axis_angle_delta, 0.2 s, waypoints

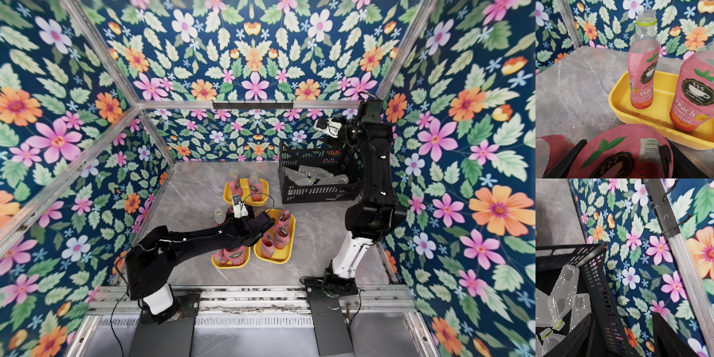R 493 -340 387, 76 43 -48, 64 -39 67, 53. L 319 48 150, 88 33 -34, 32 -94 -8, 62. Camera -56 -50 803, 63 -7 -78, -11 -99 0

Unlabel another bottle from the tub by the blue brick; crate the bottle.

right gripper: 5.3
left position: -0.3 0.3 -1.1; rotation: 0.97 -0.19 0.12 5.0; gripper: 5.8
